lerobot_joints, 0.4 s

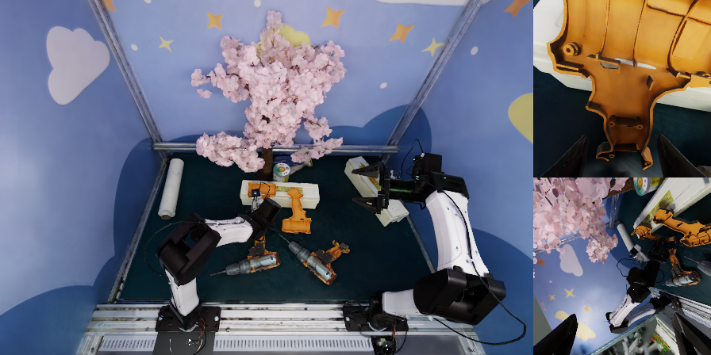R joints -14 81 85 -69 -68 44, 303 -222 328, 37 86 -35, -42 -17 -89, 93. L joints -41 104 55 1 -27 -40, 373 74 53, 73 -4 -68, 8 -99 14, 70. Camera -124 64 882, 64 -1 -77, 0 -100 1
{"right_j1.pos": -13.6, "right_j2.pos": 80.7, "right_j3.pos": 85.4, "right_j4.pos": -69.4, "right_j5.pos": -68.1, "right_j6.pos": 44.2, "right_grip.pos": 96, "left_j1.pos": -40.8, "left_j2.pos": 104.2, "left_j3.pos": 54.8, "left_j4.pos": 0.6, "left_j5.pos": -27.3, "left_j6.pos": -39.6, "left_grip.pos": 73}

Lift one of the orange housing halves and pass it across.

{"right_j1.pos": -13.6, "right_j2.pos": 81.0, "right_j3.pos": 85.3, "right_j4.pos": -69.2, "right_j5.pos": -67.8, "right_j6.pos": 44.2, "right_grip.pos": 98, "left_j1.pos": -40.6, "left_j2.pos": 105.7, "left_j3.pos": 56.3, "left_j4.pos": 1.5, "left_j5.pos": -26.9, "left_j6.pos": -39.5, "left_grip.pos": 67}
